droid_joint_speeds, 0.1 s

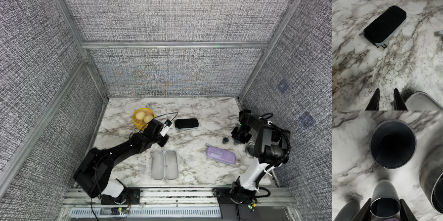R joints -16 107 70 -53 6 28, 310 -407 48, -3 -10 -99, -69 -72 9, 37. L joints -35 84 47 -8 7 7, 309 62 125, 50 -50 -71, -71 -70 0, 20. Camera -125 60 905, 63 0 -77, 0 -100 -1

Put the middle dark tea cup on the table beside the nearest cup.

[-0.01, 0.01, 0.00, 0.00, 0.00, 0.00, 0.38, 0.00, 0.00, 0.00, 0.00, 0.00, 0.00, 0.79]
